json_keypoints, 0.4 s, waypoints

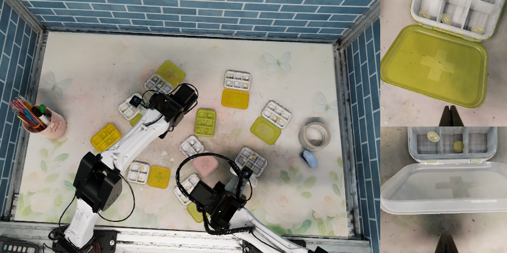R 182 -158 33, 34 -24 -91, -54 -84 2, 1. L 396 92 45, 14 30 -94, 87 -49 -2, 2. Camera 174 -27 948, 23 1 -97, 5 -100 0
{"right": {"points": [141.8, -129.4, 142.4, 188.1, -149.0, 32.9, 176.8, -166.4, 33.2]}, "left": {"points": [378.9, 56.7, 158.8, 405.4, 86.9, 45.2, 386.4, 97.5, 45.7]}}

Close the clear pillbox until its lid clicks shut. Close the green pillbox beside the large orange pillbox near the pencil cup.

{"right": {"points": [145.6, -130.3, 140.9, 197.9, -152.0, 34.6, 186.4, -169.8, 34.7]}, "left": {"points": [380.1, 57.1, 160.4, 407.8, 88.4, 47.4, 389.5, 98.5, 47.7]}}
